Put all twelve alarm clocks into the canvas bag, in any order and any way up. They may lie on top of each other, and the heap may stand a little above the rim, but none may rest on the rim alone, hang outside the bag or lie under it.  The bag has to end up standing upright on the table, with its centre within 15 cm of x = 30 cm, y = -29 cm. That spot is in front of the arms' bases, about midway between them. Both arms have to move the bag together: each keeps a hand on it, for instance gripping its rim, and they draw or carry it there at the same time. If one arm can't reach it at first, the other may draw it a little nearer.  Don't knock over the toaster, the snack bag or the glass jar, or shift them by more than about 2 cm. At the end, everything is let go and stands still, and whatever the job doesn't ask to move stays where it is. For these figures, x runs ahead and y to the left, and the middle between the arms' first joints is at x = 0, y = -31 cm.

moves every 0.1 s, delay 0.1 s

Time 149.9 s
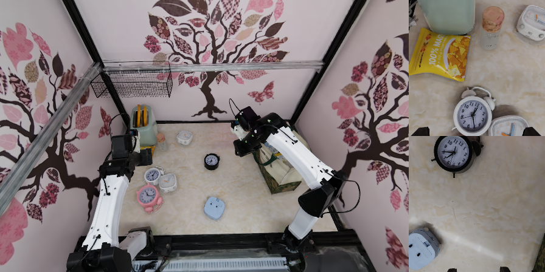C550 R533659357482596523590506544033 L424661355493573568599500510070

R454524502
R459524503
R460524504501502501500
R460524504501502502500
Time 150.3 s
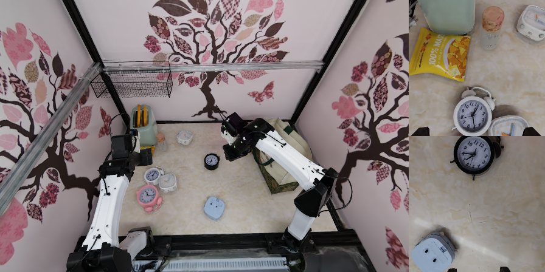C550 R522662354482596523589507544033 L424661355493573568599500510070

R455525502502502502500
R459522502
R459522501502501502500
R458522502502502503500
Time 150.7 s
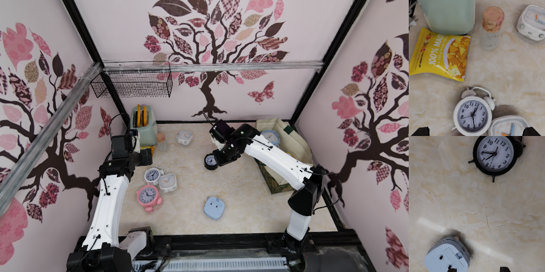C550 R512667351482596522589507545033 L424661355493573568599500510070

R452523500502502503500
R457520502503501503500
R457520502503501503500
R457520501503502504500
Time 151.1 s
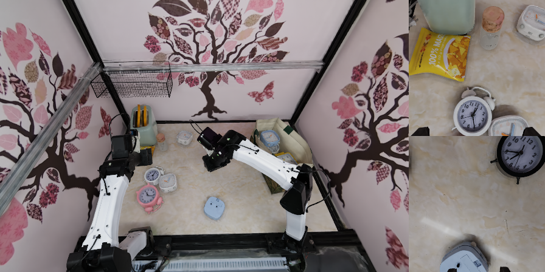C550 R502673347482596520589507545033 L424661355493573568599500510070

R451521499503502504500
R458520499503501504500
R457522499503501503500
R457522499503501503500
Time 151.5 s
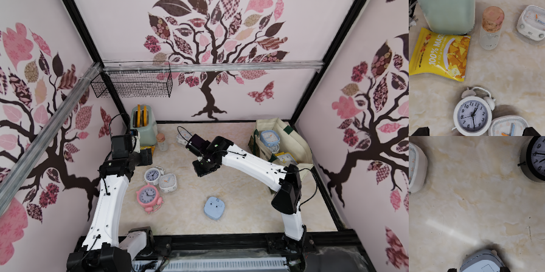C550 R492677343481596521588508546033 L424661355493573568599500510070

R451524497503501504500
R458524497502501503500
R459525496502501503500
R458524497502501504500
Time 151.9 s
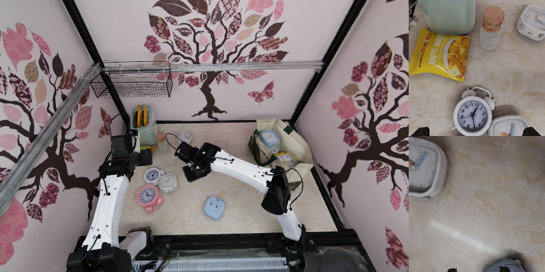C550 R481682340480596520588509547033 L424661355493573568599500510070

R454525496503501504500
R460524495502501503500
R463524496502501503500
R469523497502501503500
